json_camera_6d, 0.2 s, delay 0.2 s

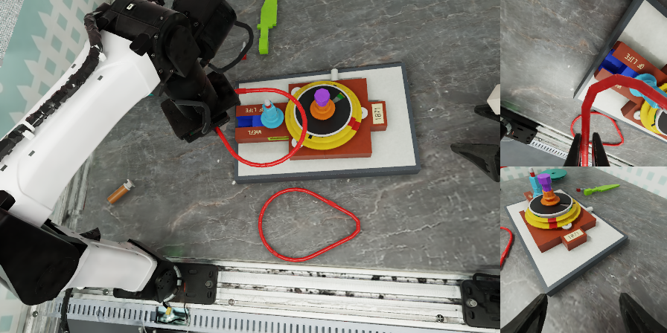R 349 -58 593, -61 -30 74, 59 -80 16, 71. L -56 -65 619, 20 31 93, 85 -52 0, 6. Camera 712, -20 -31 -93
{"right": {"position": [0.349, -0.058, 0.593], "rotation": [-0.538, -0.526, -0.659, 0.585, -0.796, 0.157], "gripper": 0.071}, "left": {"position": [-0.056, -0.065, 0.619], "rotation": [-0.483, -0.794, 0.369, 0.853, -0.521, -0.005], "gripper": 0.006}}

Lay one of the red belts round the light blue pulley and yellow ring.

{"right": {"position": [0.349, -0.058, 0.592], "rotation": [-0.539, -0.523, -0.660, 0.584, -0.797, 0.155], "gripper": 0.072}, "left": {"position": [0.002, -0.085, 0.599], "rotation": [-0.720, -0.597, 0.354, 0.665, -0.740, 0.105], "gripper": 0.000}}
